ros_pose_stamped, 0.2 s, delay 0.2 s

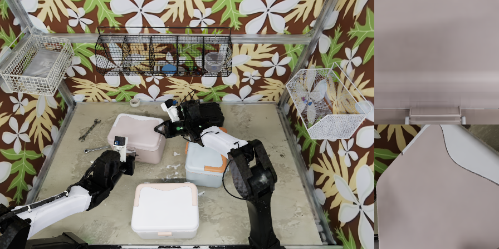R 436 66 168, 22 90 -38, 64 -42 -64, 0. L 344 173 125, 87 -15 -48, -17 -98 0, 42. Camera -106 -59 876, 63 0 -78, 0 -100 0
right_pose: {position: {x: 0.4356, y: 0.0655, z: 0.1676}, orientation: {x: -0.796, y: -0.236, z: -0.279, w: 0.483}}
right_gripper: {position: 0.0000}
left_pose: {position: {x: 0.3442, y: 0.1729, z: 0.1253}, orientation: {x: 0.856, y: -0.075, z: 0.510, w: 0.045}}
left_gripper: {position: 0.0424}

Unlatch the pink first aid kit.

right_pose: {position: {x: 0.4355, y: 0.0638, z: 0.1539}, orientation: {x: -0.807, y: -0.226, z: -0.264, w: 0.478}}
left_pose: {position: {x: 0.3409, y: 0.1740, z: 0.1228}, orientation: {x: 0.861, y: -0.082, z: 0.500, w: 0.043}}
left_gripper: {position: 0.0351}
